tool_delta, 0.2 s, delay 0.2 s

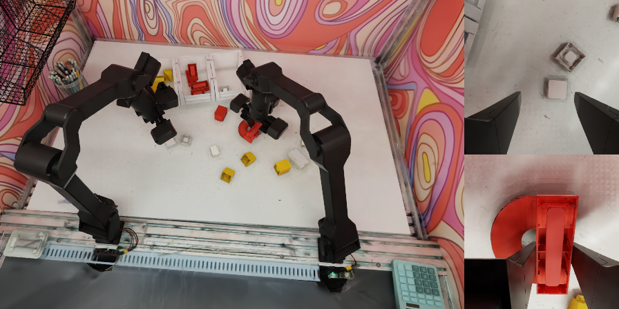R 96 785 517, 0 100 0, 77 -1 -64, 27. L -190 727 488, 22 97 13, 49 1 -87, 50. Camera 811, 2 88 47, 100 -2 0

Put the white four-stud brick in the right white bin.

R500498502501499500516 L482517515496500509499
